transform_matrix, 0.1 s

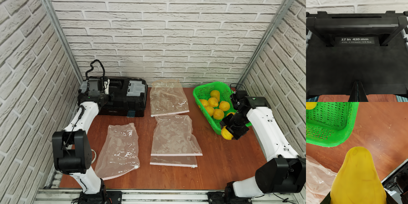R 259 -306 192, 5 0 -100, -83 -56 -4, 58. L 485 315 191, 73 -4 -68, -6 -100 0, 0. Camera -120 64 895, 63 0 -78, 0 -100 1
right matrix: 0.560 -0.827 0.046 0.259 -0.828 -0.561 -0.005 -0.306 0.030 -0.036 -0.999 0.192; gripper: 0.058
left matrix: 0.679 -0.059 0.731 0.485 -0.040 -0.998 -0.044 0.315 0.733 0.001 -0.681 0.191; gripper: 0.000

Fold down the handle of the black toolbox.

right matrix: 0.748 -0.661 0.054 0.280 -0.662 -0.750 -0.009 -0.317 0.047 -0.029 -0.998 0.195; gripper: 0.036
left matrix: 0.501 -0.058 0.863 0.491 -0.029 -0.998 -0.051 0.314 0.865 0.001 -0.502 0.245
